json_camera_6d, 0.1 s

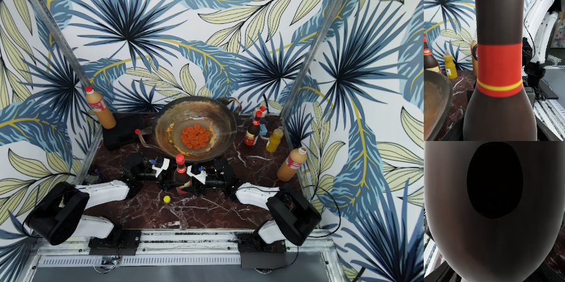R -110 172 795, -97 6 23, 10 -78 61, 66. L -119 140 755, 100 6 1, -4 80 -60, 67. Camera 902, 4 -59 -81
{"right": {"position": [-0.110, 0.172, 0.795], "rotation": [-0.219, -0.618, -0.755, 0.101, -0.784, 0.613], "gripper": 0.066}, "left": {"position": [-0.119, 0.140, 0.755], "rotation": [0.042, -0.602, -0.797, -0.038, 0.796, -0.604], "gripper": 0.067}}

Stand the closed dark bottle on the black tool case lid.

{"right": {"position": [-0.110, 0.181, 0.807], "rotation": [-0.221, -0.618, -0.754, 0.103, -0.784, 0.612], "gripper": 0.026}, "left": {"position": [-0.118, 0.131, 0.744], "rotation": [0.042, -0.601, -0.798, -0.038, 0.798, -0.602], "gripper": 0.026}}
